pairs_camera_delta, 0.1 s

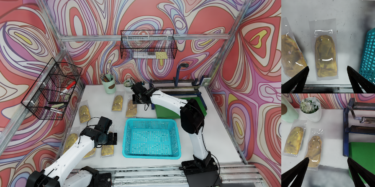R 10 41 946, -8 7 99, 100 -5 8, 92. L -205 285 810, 0 40 92, 100 -4 2, 92. Camera 880, -1 -66 -75

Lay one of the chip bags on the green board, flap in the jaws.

R: position x=-19 y=+16 z=+19 rotation rx=-1.0 ry=+4.7 rz=+1.9 | L: position x=-5 y=+0 z=+4 rotation rx=+2.2 ry=-2.7 rz=-2.4
